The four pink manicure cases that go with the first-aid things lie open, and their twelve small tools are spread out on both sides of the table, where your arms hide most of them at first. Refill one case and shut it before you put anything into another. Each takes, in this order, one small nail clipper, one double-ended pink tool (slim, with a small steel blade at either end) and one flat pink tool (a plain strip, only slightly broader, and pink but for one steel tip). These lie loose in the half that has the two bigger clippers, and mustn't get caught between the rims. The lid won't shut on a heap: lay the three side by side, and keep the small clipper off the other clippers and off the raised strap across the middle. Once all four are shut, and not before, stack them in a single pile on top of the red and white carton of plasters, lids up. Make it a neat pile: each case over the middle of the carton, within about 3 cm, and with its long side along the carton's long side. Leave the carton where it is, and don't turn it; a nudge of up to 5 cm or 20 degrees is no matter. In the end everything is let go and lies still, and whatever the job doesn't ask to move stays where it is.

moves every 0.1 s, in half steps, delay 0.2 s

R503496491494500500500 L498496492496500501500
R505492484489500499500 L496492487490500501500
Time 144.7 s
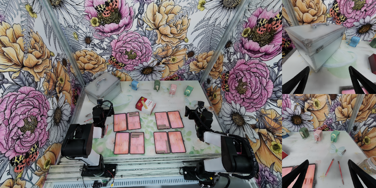C550 R597693378502526597600501498094 L437696385496522597600493506093

R507500449464496499486 L497504457467504502489
R506510420441492500486 L497514432447508504489
R509518384418490499480 L494526397425514507483
R505534356401486500486 L497542373406518507488
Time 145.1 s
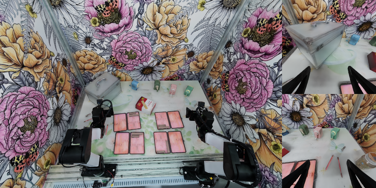C550 R597693375502532595600501498088 L437696383496527596600493506089

R505536343398488501480 L496540361403518506483
R505526339398490503487 L498532354404516503488
R510498352411492505481 L494512355410514501483
R511472369426496505487 L495492359418512501488
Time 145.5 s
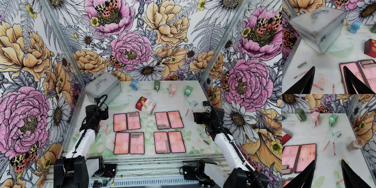C550 R602688359501564577600499499058 L434691370499556583600499502064

R512466398443498506485 L490476377430510499484
R509464424456500506491 L488464390441508498489
R510472453472500505493 L488464416453504496488
R509472476486500502500 L490468436463502497493
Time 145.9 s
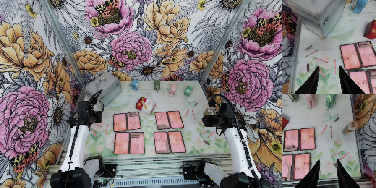C550 R606681345502584554600499498036 L431684355499579562600502499043

R504484486494500502500 L496476459476502497493
R499488492 L493476479489500497500
R498490492 L496484487493500498500
R498490494 L499490490
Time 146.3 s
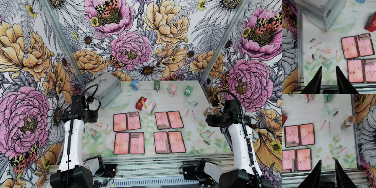C550 R608678342502588548600500497032 L428678349499586551600502498033

R499490496 L503494491
R499488496 L501496491
R497488499 L502494493
R497492499 L502494493
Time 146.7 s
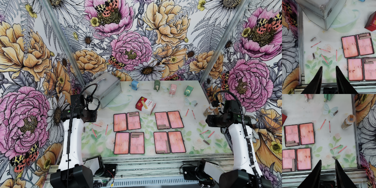C550 R608678341502588547600500497032 L427677349499587549600502499031

R497496499 L503494495
L501496496
hold
hold
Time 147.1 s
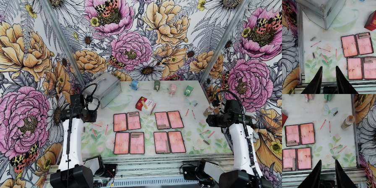C550 R608677341501588547600500497032 L427676348499588548600502499031

hold
hold
hold
R503506497496492495500
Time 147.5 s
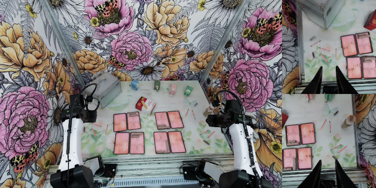C550 R608677341501588547600500497032 L427676348500588548600501498031

R506512492491486492500
R519536479478456476500
R530558469467428462500
R548590466458400448500
R561614466453382439500
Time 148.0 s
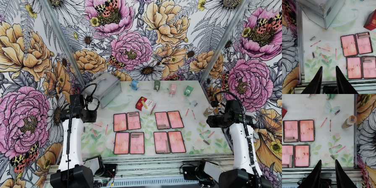C550 R609678340501590543599495509032 L427676348500588548600501498031

R553644456449388453500
R546654452448400468500
R528638449453424484505
R515618449458444494505
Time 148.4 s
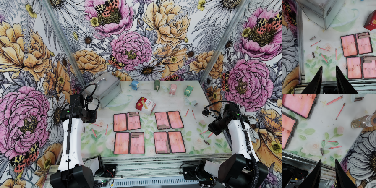C550 R616695334503597524580483557032 L427676348500588548600501498031

R504586455468466500500
R499564456474482504500
R495542466480490502500
R495528472484494501500
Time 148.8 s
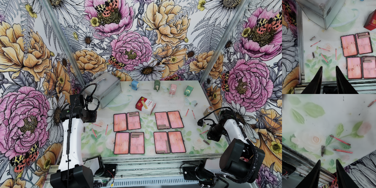C550 R619710329501600508562493578036 L427676348500588548600501498031

R494522475487496500500
R494520475488498502500
R494522475488498502500
R493520473488500502500
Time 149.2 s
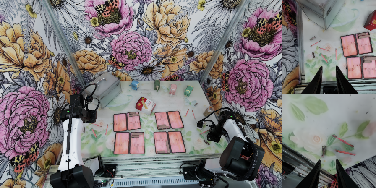C550 R619712328501600505559495580036 L427676348500588548600501498031

R495518477488500502500
R497510484492500501500
R497506490
R498502492
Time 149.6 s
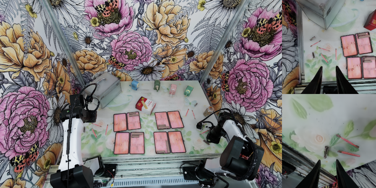C550 R619714326500600502559498581036 L427676348500588548600501498031

R496500495
R497500497
hold
hold
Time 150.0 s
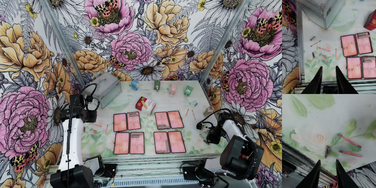C550 R619715325501600500559499581036 L427676348500588548600501498031

hold
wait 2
R497514499500510500500
R494528495500520500500
R494542495500526500500
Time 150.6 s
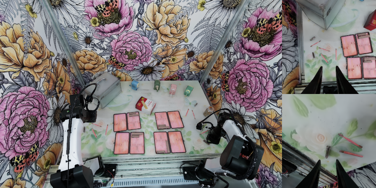C550 R618715325500600500559500581036 L427676348500588548600501498031

R499546503504530499500
R504538513508524498500
R508528518509516495500
R507528517507510496500
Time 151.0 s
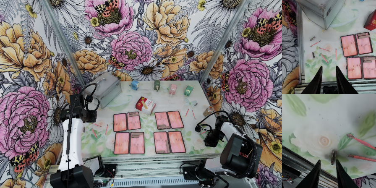C550 R617721322498600496566504575036 L427676348500588548600501498031

R507534517507506496500
R507532517508506498500
R507532517508506498500
R507530517508504498495
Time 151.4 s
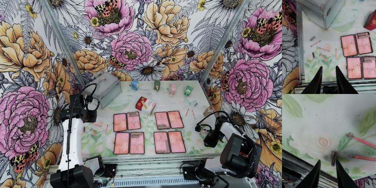C550 R616722322498600496569504572036 L427676348500588548600501498031

R505530517507504496495
R505530515506504498492
R504532513504504499492
R502530512504504499492
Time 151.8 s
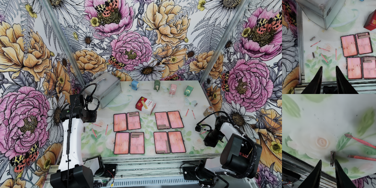C550 R617722322499600498569502572030 L427676348500588548600501498031

R501528510504504501492
R499528509504504501492
R495530506501504502492
R494530502501504504493
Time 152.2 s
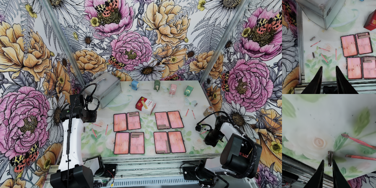C550 R618722323501600499570500572018 L427676348500588548600501498031

R492530501499504504495
R489530499500504506495
R489530497498504507495
R489530497498504507495
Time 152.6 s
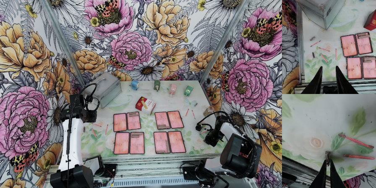C550 R619722324503600500570498572008 L427676348500588548600501498031

R489530497498504507495
R489530497500504506506
R489526499500504506500
R489524499500504506500
R489526499498504507500
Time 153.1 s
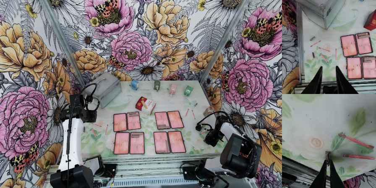C550 R619722324503600500570498572008 L427676348500588548600501498031

R489526499498504507500
R489526499498504507500
R489526499498504507500
R489526499498504507500
R489526499498504507500
R489526499500504506500
R489524499500504506500
R489510499498504507500
R489494499498504507500
R484458495496514508500
R475424487492524509500
R429418500495532506506
R385426514501538502500
R346450524505528503506
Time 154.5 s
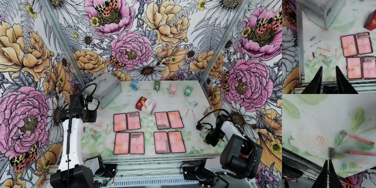C550 R617717323501600497573502568003 L427676348500588548600501498031

R341462534508526504500
R337470548514522506500
R331474556517518507500
R327488551511516509500
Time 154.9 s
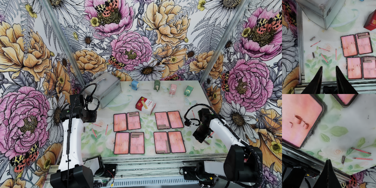C550 R596711325502600496574501568000 L427676348500588548600501498031

R325496549509514510500
R321502559515506514500
R316504567521498519500
R357524552516496516500
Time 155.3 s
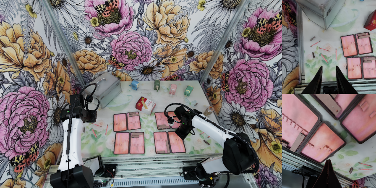C550 R566710330503600498571499571000 L427676348500588548600501498031

R400540534510498512500
R453542511502502506500
R482536502499504503500
R492520501499504504500
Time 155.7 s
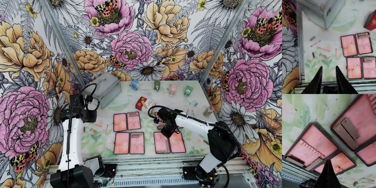C550 R547716334501600501566499575000 L427676348500588548600501498031

R490510501501504504500
R485504507502504506500
R484502509504504507500
R484502509502502508500
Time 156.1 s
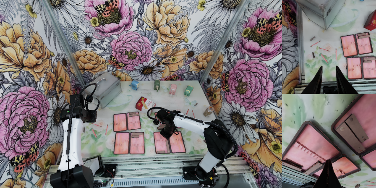C550 R548719333503600499567499575000 L427676348500588548600501498031

R484502509504502507500
R487500506502502506500
R491500505
R494500502
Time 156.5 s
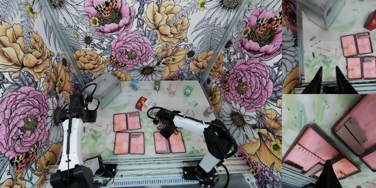C550 R547719334501600499567499574000 L427676348500588548600501498031

hold
hold
hold
hold
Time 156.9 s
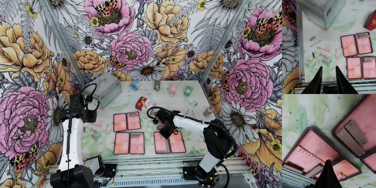C550 R546720334500600500568500574000 L427676348500588548600501498031

R498484501
R498468501
R534450494499494498514
R570434484499488498507
R620438474499478498506
R656452469499472496500
R671478464498472494510
